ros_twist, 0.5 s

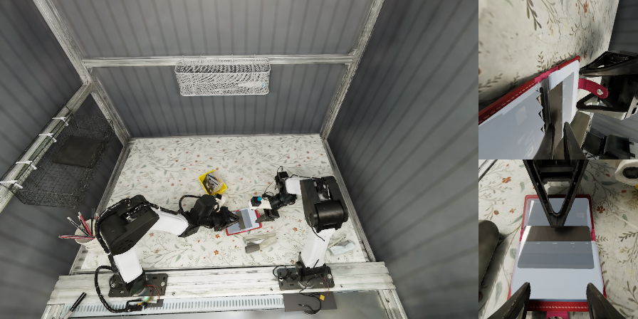R 248 -145 23, -16 75 -64, 98 21 0, 54. L 227 -59 28, 17 -83 -53, 11 -52 85, 10. Camera -137 -67 886, 63 -1 -78, -4 -100 -1

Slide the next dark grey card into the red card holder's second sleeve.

right_twist: {linear: {x: 0.000, y: -0.001, z: 0.002}, angular: {x: 0.00, y: 0.00, z: 0.00}}
right_gripper: {position: 0.055}
left_twist: {linear: {x: -0.001, y: 0.000, z: 0.000}, angular: {x: 0.00, y: 0.00, z: 0.00}}
left_gripper: {position: 0.011}
